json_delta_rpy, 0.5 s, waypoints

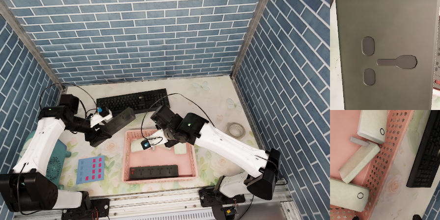R 231 -64 227, 45 25 -86, 78 35 51, 49. L 271 182 207, 10 -67 -74, -95 -28 12, 57. Camera -119 -46 904, 57 -4 -82, -9 -100 -1

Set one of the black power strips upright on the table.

{"right": {"position": {"x": -4.7, "y": -16.2, "z": -38.0}, "rotation": {"roll": 6.4, "pitch": 11.4, "yaw": -11.3}}, "left": {"position": {"x": 17.7, "y": 66.0, "z": -22.7}, "rotation": {"roll": 13.6, "pitch": -4.3, "yaw": -9.8}, "grip": 0.17}}
